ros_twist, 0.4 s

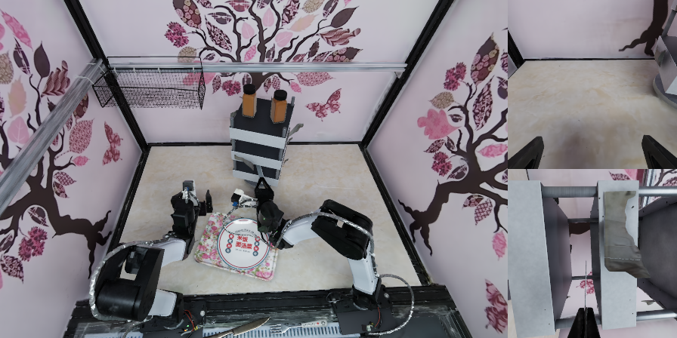R 393 -10 163, 100 -3 4, -5 -2 100, 2. L 384 248 120, 96 -4 -29, -5 -100 -2, 93. Camera -112 80 870, 62 -7 -78, -9 -100 2

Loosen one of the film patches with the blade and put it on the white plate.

right_twist: {linear: {x: -0.101, y: 0.030, z: 0.008}, angular: {x: 0.15, y: 0.09, z: 0.10}}
right_gripper: {position: 0.000}
left_twist: {linear: {x: 0.000, y: -0.044, z: 0.019}, angular: {x: -0.01, y: -0.03, z: -0.11}}
left_gripper: {position: 0.093}
